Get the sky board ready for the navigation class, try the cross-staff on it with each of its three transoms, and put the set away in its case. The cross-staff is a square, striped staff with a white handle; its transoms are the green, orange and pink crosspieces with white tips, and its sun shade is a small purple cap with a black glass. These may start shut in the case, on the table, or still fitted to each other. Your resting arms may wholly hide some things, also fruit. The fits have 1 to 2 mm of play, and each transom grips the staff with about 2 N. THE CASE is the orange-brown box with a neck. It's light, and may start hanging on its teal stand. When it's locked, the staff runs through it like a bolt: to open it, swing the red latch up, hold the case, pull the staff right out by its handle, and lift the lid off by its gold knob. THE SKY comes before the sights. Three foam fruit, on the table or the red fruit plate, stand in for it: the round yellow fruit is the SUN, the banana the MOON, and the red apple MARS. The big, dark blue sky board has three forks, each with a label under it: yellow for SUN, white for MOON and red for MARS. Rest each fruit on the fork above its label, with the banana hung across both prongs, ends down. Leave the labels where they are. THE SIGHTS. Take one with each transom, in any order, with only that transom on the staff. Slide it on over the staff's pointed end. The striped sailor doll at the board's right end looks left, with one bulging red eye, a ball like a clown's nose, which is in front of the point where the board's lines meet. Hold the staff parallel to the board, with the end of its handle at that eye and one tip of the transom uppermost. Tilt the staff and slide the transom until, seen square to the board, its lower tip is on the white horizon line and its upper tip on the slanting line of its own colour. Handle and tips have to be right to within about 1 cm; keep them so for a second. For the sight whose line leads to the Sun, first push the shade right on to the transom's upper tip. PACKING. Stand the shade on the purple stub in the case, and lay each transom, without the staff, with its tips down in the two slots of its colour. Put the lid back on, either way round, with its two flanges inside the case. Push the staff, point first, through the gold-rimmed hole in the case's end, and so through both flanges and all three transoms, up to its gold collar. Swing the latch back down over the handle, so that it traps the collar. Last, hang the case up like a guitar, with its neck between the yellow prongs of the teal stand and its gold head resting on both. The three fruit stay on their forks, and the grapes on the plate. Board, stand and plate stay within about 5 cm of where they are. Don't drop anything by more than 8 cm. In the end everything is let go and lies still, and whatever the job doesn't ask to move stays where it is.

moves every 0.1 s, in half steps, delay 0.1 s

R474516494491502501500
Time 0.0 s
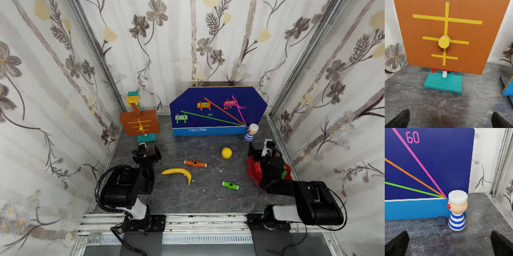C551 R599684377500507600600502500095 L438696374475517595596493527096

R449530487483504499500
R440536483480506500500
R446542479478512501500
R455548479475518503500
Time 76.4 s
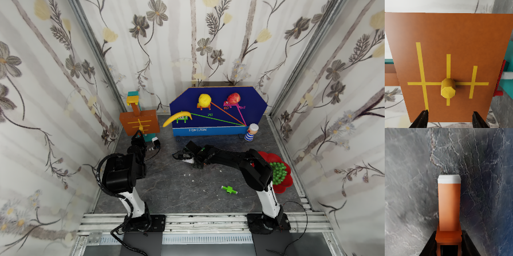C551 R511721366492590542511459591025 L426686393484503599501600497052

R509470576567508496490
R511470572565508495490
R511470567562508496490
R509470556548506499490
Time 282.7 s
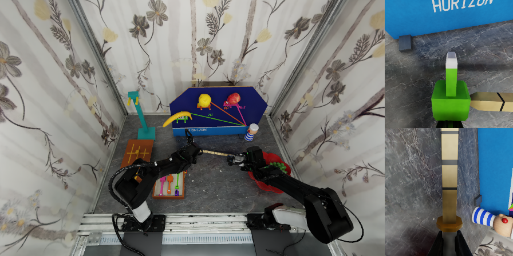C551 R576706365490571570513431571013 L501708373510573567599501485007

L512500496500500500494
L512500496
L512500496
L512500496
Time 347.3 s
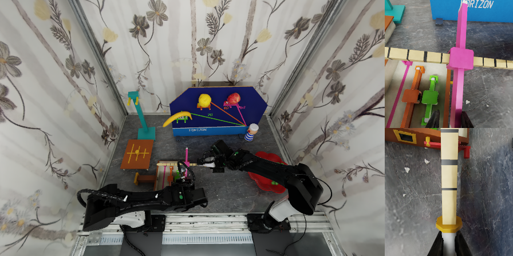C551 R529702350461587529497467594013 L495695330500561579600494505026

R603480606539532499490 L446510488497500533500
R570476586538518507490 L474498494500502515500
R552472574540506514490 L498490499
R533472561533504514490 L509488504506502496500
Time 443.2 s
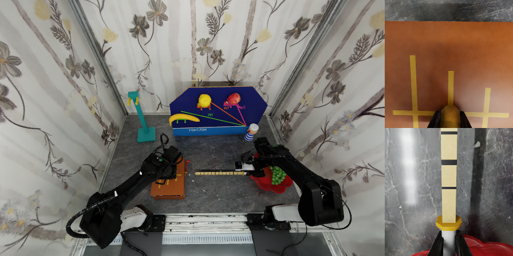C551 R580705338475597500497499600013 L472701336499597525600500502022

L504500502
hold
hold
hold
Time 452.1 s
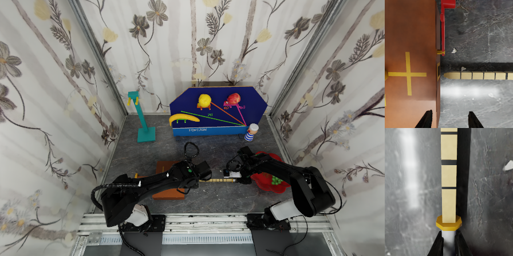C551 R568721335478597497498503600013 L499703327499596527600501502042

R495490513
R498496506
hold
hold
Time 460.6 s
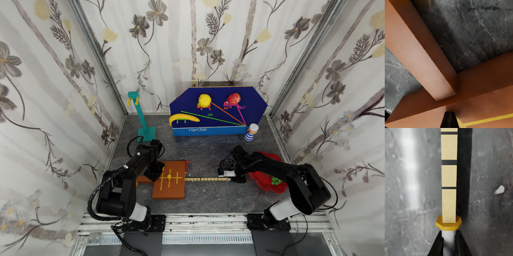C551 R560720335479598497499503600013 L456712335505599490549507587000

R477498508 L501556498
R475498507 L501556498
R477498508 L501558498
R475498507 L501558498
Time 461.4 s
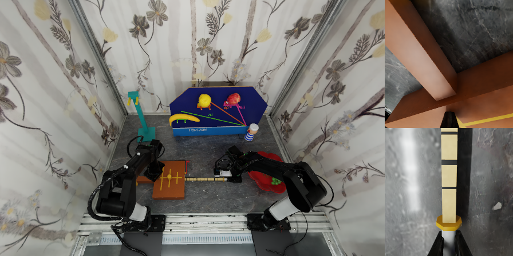C551 R555720335479598497499503600013 L457712335505599490549507587000

R477498508 L503556499
R475498507 L500556500
R473498508 L500556500
R475496509 L501556498
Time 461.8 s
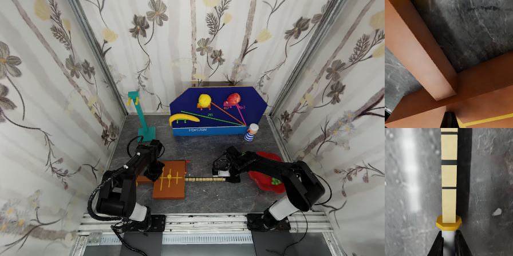C551 R553720335479598496499503600013 L457712335505599490549507587000

R472498510 L501556498
R470498509 L503556499
R473498508 L501556498
R471498507 L500556500
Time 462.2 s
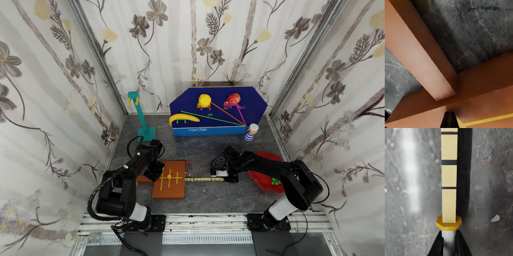C551 R551720335479598496499503600013 L457712335505599490549507587000

R471498507 L500556500
R470498509 L500556500
R470498509505500504490 L501556498
R470498509505500504490 L503556499
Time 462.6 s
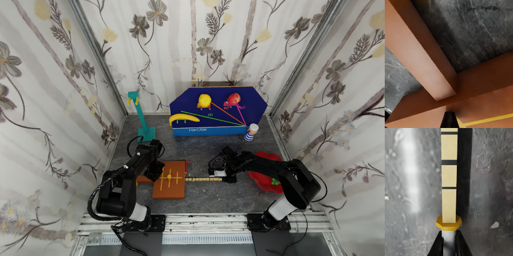C551 R548720335480598496499504600013 L457712335505599490549507587000

R473498508505500504490 L503556499
R470498509505500504490 L501556498
R470498509505500504490 L500556500
R470498509505500504490 L500556500
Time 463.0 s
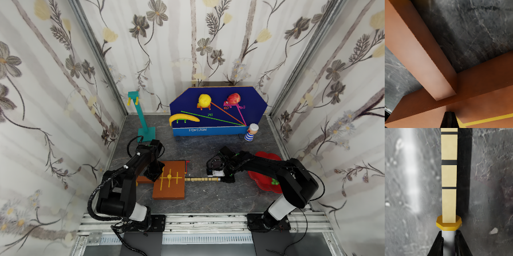C551 R546720335480598496499504600013 L457712335505599490549507587000

R470498509505500504490 L500556500
R468498508505500504490 L503556499
R471498507505500504490 L503556499
R475498507505502504490 L501556498
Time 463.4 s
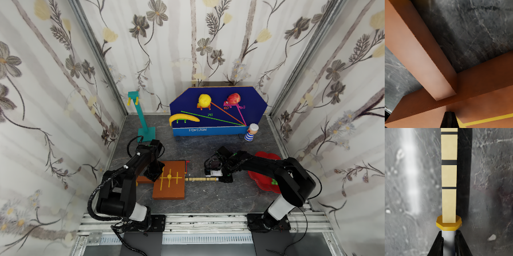C551 R543720336480598496499504600013 L457712335505599490549507587000

R482498507505502504490 L500554500
R484498508505502504490 L500554500
R484498508505500504490 L501554498
R484498508505500504490 L503554499
R484498508505500504490 L501554498
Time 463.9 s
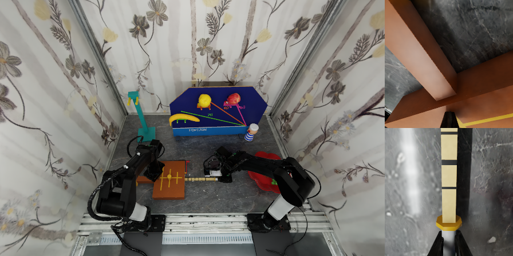C551 R543720335480598496499504600013 L457712335505599490549507587000

R485498509505500504490 L500556500
R488498508505500504490 L500556500
R492498508 L502556501
R495496507 L503556499
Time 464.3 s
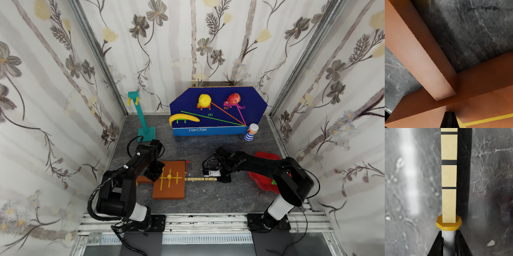C551 R542721336479598497499502600013 L457712335505599490549507587000

R495496507 L501556498
R495496507 L500556500
R496496505 L500556500
R496496505 L501556498
R496496505 L503554499
R496496505 L502554501
R496496505 L500554500
R497498503 L500554500
R497498503 L500554500
R497498503 L502554501
R497498503 L503554499
R497498503 L503554499
R497498503 L500554500
R497498503 L500554500
R497498503 L500554500
R490496502 L502554501
R486496503 L502554501
R479496504 L500554500
R479496504 L500554500
R474494504 L500554500
R473496502 L503554499
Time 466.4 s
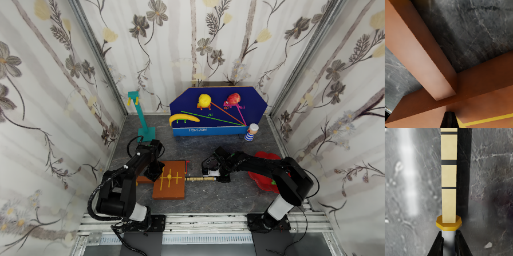C551 R540720336479598498498501600013 L457712335505599490549507587000

R471496503 L503554499
R469496502 L500554500
R473496502 L500554500
R473496502 L500554500
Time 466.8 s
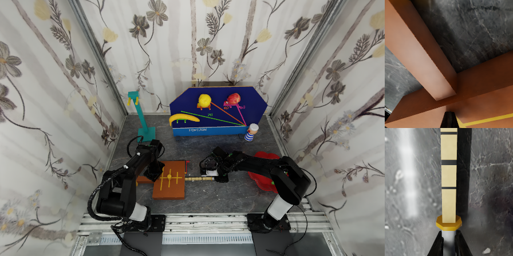C551 R538720337479598499498501600013 L457712335505599490549507587000

R473496502 L503554499
R471494501 L503554499
R471496501 L500554500
R474496500 L500554500
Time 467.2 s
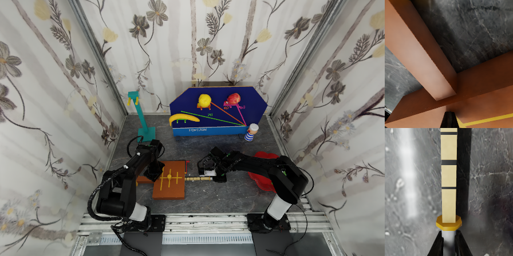C551 R535720337479598499497501600013 L457712335505599490549507587000

R474496500 L500554500
R473496502 L503554499
R471494503 L503556499
R471494503 L501556498
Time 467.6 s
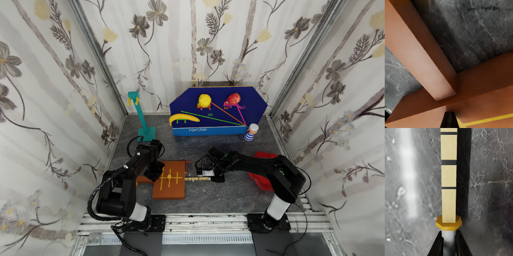C551 R532720337479598498497501600013 L457712335505599490549507587000

R473494502 L500556500
R471496501 L500556500
R469496502 L501556498
R466496503 L501554498
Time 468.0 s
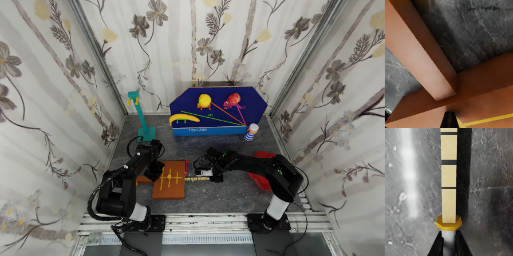C551 R531720336479598498498502600013 L457712335505599490549507587000

R466496503 L501554498
R471496503 L501556498
R468496504 L501556498
R468496504 L501556498
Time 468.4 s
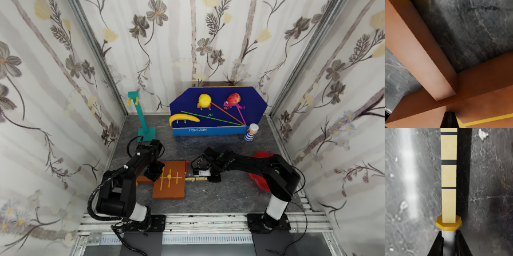C551 R528720336479598498498502600013 L457712335505599490549507587000

R466496503 L500556500
R464496504 L500556500
R470496505 L501556498
R470496505 L503556499
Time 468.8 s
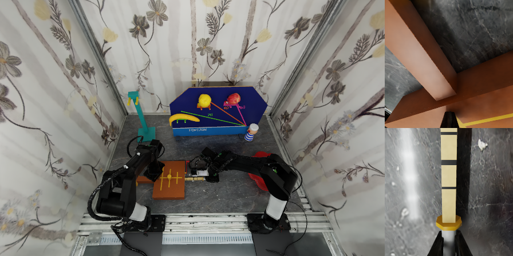C551 R526720336479598497498502600013 L456712335505599490549507587000

R470496505 L503556499
R465496505 L500556500
R465496505 L500554500
R470496505 L500554500
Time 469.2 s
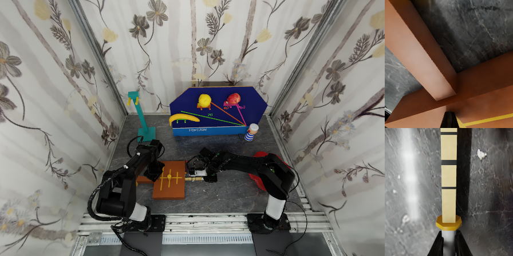C551 R523720336479598497498502600013 L456712335505599490549507587000

R470496505 L503554499
R470496505 L503556499
R464496504 L501556498
R463496506 L500556500
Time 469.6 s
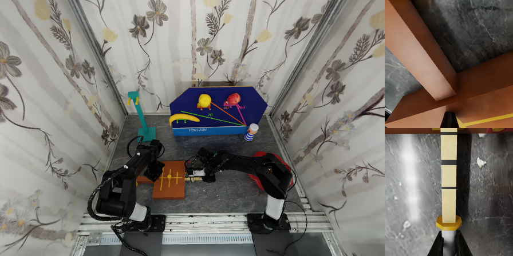C551 R520720336479598497498503600013 L456712335505599490549507587000

R467496506 L500554500
R476496505 L501554498
R480496507 L503554499
R482494506 L503554499
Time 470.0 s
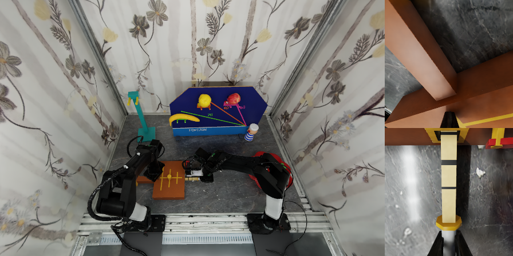C551 R519720336479598497498503600013 L456712335505599490549507587000

R482494506 L500554500
R482496506 L500556500
R482496506 L501556498
R484496506 L503554499
R484496506 L503554499
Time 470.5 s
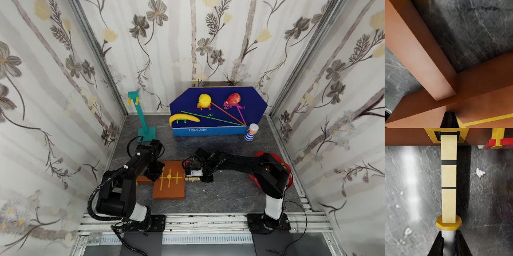C551 R518720336480598497498503600013 L456712335505599490549507587000

R475496509 L500554500
R465498511505502504490 L500554500
R452498510504502506490 L503554499
R439498511506502511490 L503554499
R434496512505502513490 L503556499
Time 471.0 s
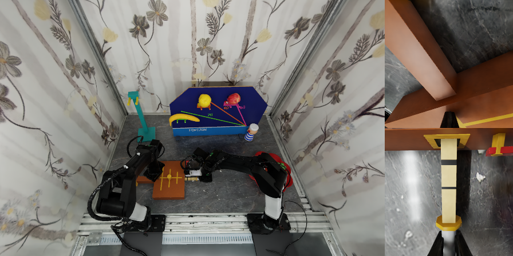C551 R516720336480598496498504600013 L456712335505599490549507587000

R439494511505502513490 L501556498
R439494511505502515490 L501556498
R437494510505502515490 L501556498
R437492510505502515490 L503556499
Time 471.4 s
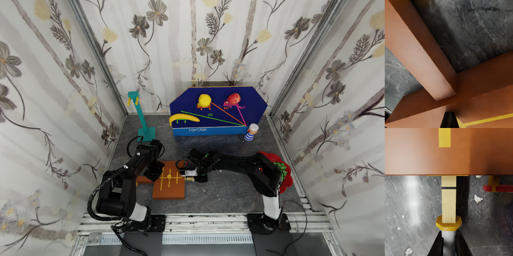C551 R510721336478597497498503600013 L456712335505599490549507587000

R439492511505502515490 L503556499
R443490511505502515490 L503556499
R452490512505502515490 L503556499
R452490510505502515490 L501558498
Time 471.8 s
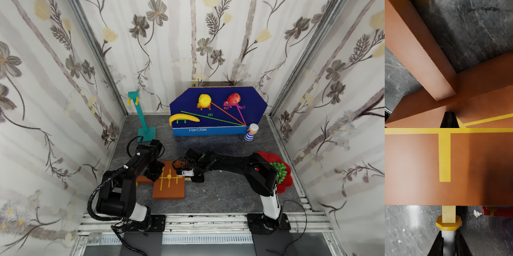C551 R506721336477597497498503600013 L456712335505599490549507587000

R450490511504502517490 L503558499
R445490512504502517490 L501558498
R441490512504502517490 L501558498
R443490513506502518490 L503558499
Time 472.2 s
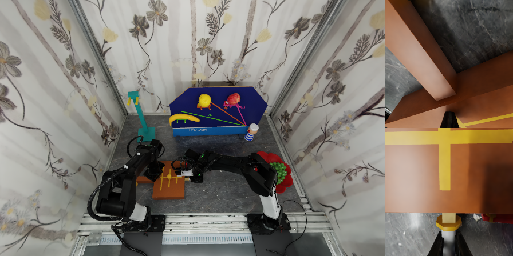C551 R504721336476597496498503600013 L456712335504599490549507587000

R447490512506502518490 L503558499
R453490513506502518490 L503558499
R455490514506502518490 L503556499
R455490514506502518490 L503556499
R455490514506502518490 L503556499
R455490514506502518490 L503556499
R456490512506502518490 L503554499
R456490512506502518490 L503554499
R448488515506502518490 L503554499
R443486517506502518490 L503554499
R434486518506502518490 L503554499
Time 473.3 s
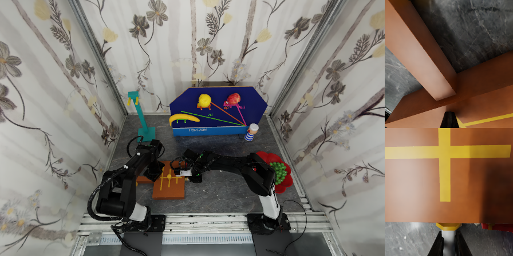C551 R503721336476597496498504600013 L456712335504599490549507587000

R434486518506502518490 L503554499
R438486518506502516490 L503554499
R443486517506502516490 L503554499
R436486519507502518490 L503556499
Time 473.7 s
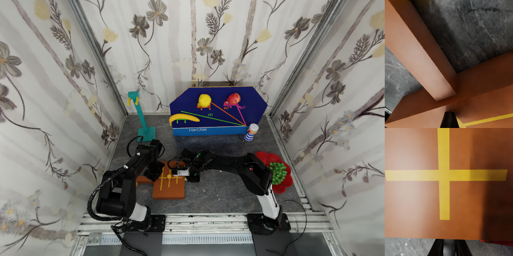C551 R500721336477597495498505600013 L456712335504599490549507587000

R429486518507502518490 L503556499
R427488519509502519490 L503556499
R428488517510502522490 L503556499
R429488520511502524490 L503556499
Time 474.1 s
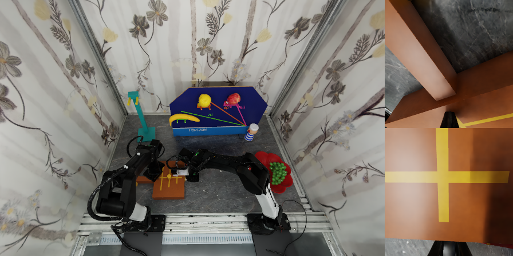C551 R500721336480598493498507600013 L456712335504599490549507587000

R427486519513504525490 L503556499
R429486520513502525490 L503556499
R429486520513502525490 L503556499
R427486519513502525490 L503556499
R429486520513502525490 L503554499
R429486520513504525490 L503554499
R446490514509502519490 L503554499
R466494509505502513490 L503554499
R485496505504500506490 L503554499
R504500502500500500490 L503554499
R502500501500500500520 L503554499
R502500501500500500520 L503554499
R503500499500500500516 L503552499
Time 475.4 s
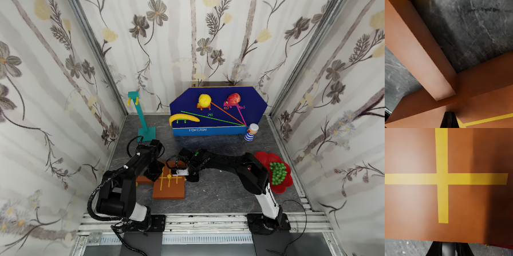C551 R497720336476597494498506600031 L456712335504599490549507587000

R522508494499500491500 L503552499
R532510496499500487500 L503554499
R533510494499500487500 L503554499
R533510494499498487500 L503556499
R531510493499498487500 L503556499
R536476496499498487500 L503556499
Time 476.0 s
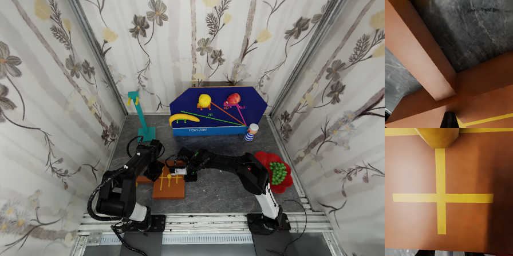C551 R497720336475597494498506600031 L456712335504599490549507587000

R540442497498498490500 L503556499
R532420511489500500500 L503556499
R520404530484504513500 L503558499
R509416545473506523500 L503558499
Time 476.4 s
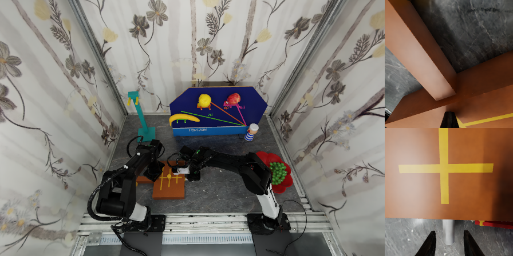C551 R502713339478597493500507600031 L456712335504599490549507587000

R509436541462506528500 L503558499
R506456533456504532500 L503558499
R500472526452502532500 L503558499
R497498523447500532496 L503558499
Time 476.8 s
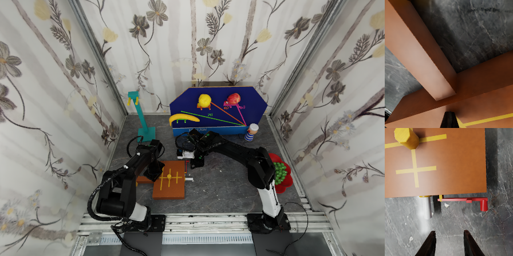C551 R504702351463592485506519598031 L456712335504599490549507587000

R494510524447500532500 L503558499
R493516521449500533500 L503556499
R490512518454500533500 L503556499
R487508510459500531500 L503556499
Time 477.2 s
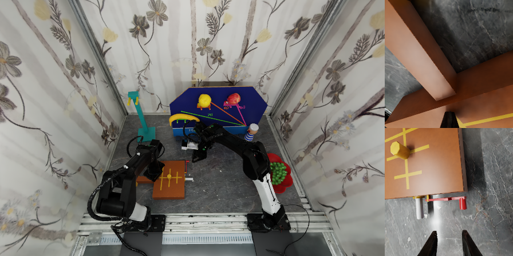C551 R506705360452582471506537593028 L456712335504599490549507587000

R486506503464498528500 L503556499
R486504496468498524500 L503554499
R489504495471498523500 L503554499
R491504496473500519500 L503554499
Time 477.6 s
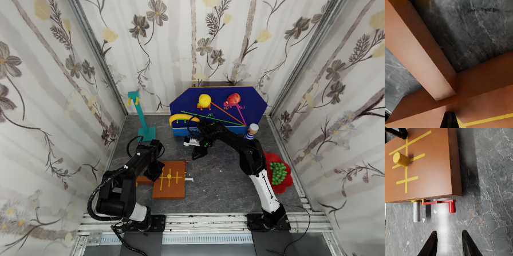C551 R505706363445575463504546589028 L456712335504599490549507587000

R492506499475500518500 L503554499
R491508501475500518500 L503554499
R491508501475500518500 L503552499
R493506495479500515500 L503552499
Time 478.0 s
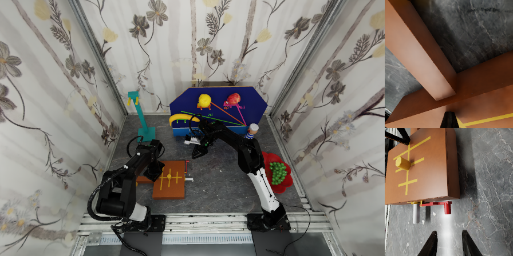C551 R505707365441571461502550586028 L456712335504599490549507587000

R494504489480500511500 L503552499
R493500486483500510500 L503552499
R491500485484500508500 L503552499
R493500486484500508500 L503552499
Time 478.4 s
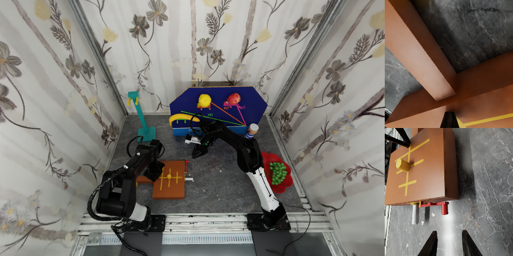C551 R505708366440569459502552585028 L456712335504599490549507587000

R493502486484500508500 L503552499
R494502489486500507500 L503552499
R495500491491500507500 L503552499
R497496497496500505500 L503552499
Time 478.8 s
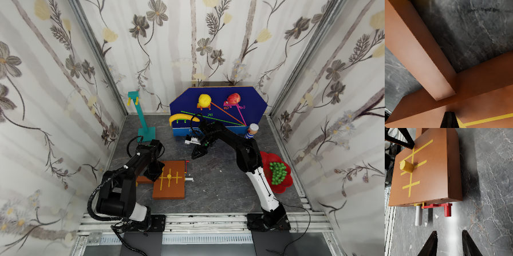C551 R504708364438565456501557582028 L456712335504599490549507587000

R498494499 L503552499
L503552499
L503552499
L503552499
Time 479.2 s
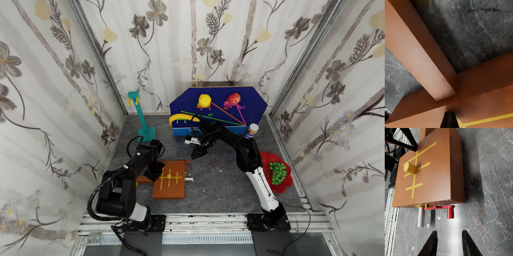C551 R504708364437563454499558581028 L456712335504599490549507587000

L503552499
R489512491500498500500 L503552499
R475524481497498501500 L503552499
R471530477 L503552499
R469536476 L503552499
R465532475 L503552499
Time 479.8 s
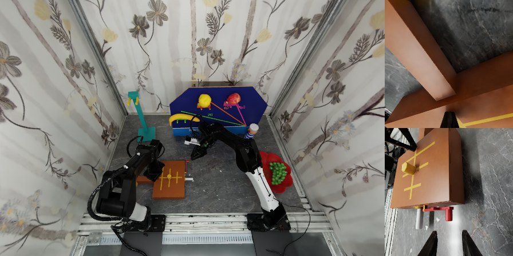C551 R502711362437562454499559581028 L456712335504599490549507587000

R465528479 L503552499
R474520485499500502491 L503552499
R482514490499502502491 L503552499
R489510495500502500495 L503552499
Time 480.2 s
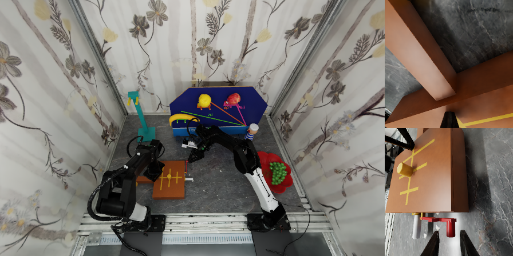C551 R499713360437562454498559581019 L456712335504599490549507587000

R492508494 L503552499
R492504494 L503552499
R492504494 L503552499
R494502493500500500493 L503552499
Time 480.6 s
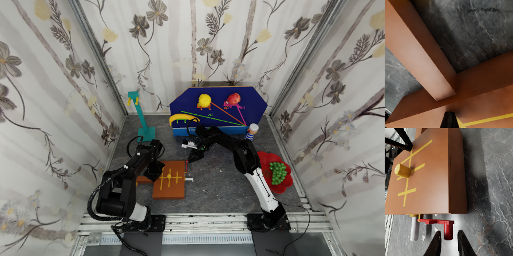C551 R499714360436562454499559581019 L456712335504599490549507587000

R495500496500500500493 L503552499
R497498497 L503550499
R497496501 L503550499
R499496502 L503552499
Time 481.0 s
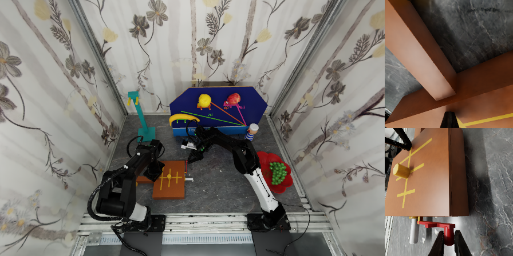C551 R498715360436562454499559580012 L456712335504599490549507587000

R500496500 L503552499
R500496500 L503552499
R500496500 L503552499
R500496500 L503552499
R500494500 L503552499
R500496500 L503552499
R500476494517500501500 L503552499
R501456487532500501500 L503552499
R500438478548500500500 L503552499
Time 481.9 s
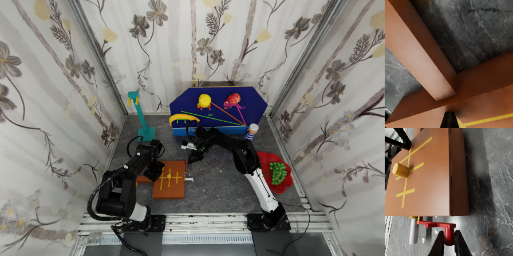C551 R499715359436563455499558581012 L456712335504599490549507587000

R494426474556500502500 L501554498
R491442470560500501500 L501554498
R492462473561502500500 L501556498
R494480478561506500500 L503556499
